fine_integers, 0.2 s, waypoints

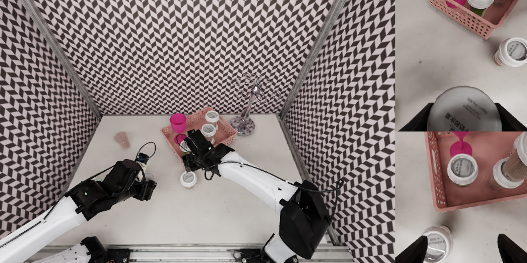R 337 -43 155, 51 22 -83, 41 -91 0, 84. L 235 149 156, 56 -23 -80, -36 -93 1, 67. Camera -44 -55 793, 64 1 -77, 0 -100 -1
33725,-4335,15482,-28322,-6016,-8704,8388,23538,14918,15578,28147,-5145,9429,6711

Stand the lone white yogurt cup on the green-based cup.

31557,-3685,15103,-28188,-5714,-9159,8388,22911,18190,14916,28594,-4869,9156,6424
